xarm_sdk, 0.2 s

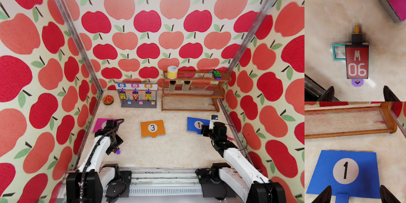R 288 -313 110, 81 -11 -58, -13 -99 0, 70. L 167 326 70, 11 12 -99, 71 -70 0, 69. Camera -131 77 889, 64 0 -77, -1 -100 0
right.set_servo_cartesian([288.3, -313.1, 110.3, -179.7, -54.9, -7.7])
right.set_gripper_position(626)
left.set_servo_cartesian([166.9, 326.5, 70.2, -179.9, -9.3, 45.6])
left.set_gripper_position(622)

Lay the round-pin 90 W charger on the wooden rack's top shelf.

right.set_servo_cartesian([288.1, -313.1, 110.0, -179.7, -54.9, -7.8])
right.set_gripper_position(631)
left.set_servo_cartesian([169.3, 327.5, 62.7, -180.2, -9.6, 45.7])
left.set_gripper_position(627)
